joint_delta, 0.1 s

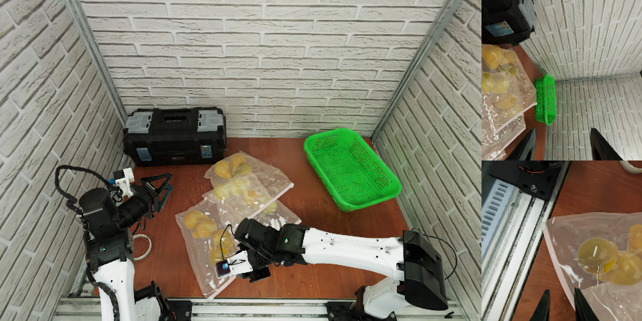R joints 70 90 64 -36 -14 -39, 97 65 124, -7 51 -86, 93 34 13, 24. L joints 24 42 40 -11 60 -70, 267 262 314, 80 -59 -12, 0 -19 98, 53. Camera -120 64 895, 63 0 -78, 0 -100 1

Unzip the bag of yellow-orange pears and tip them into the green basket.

R538583580451467450496 L500500500500500500499
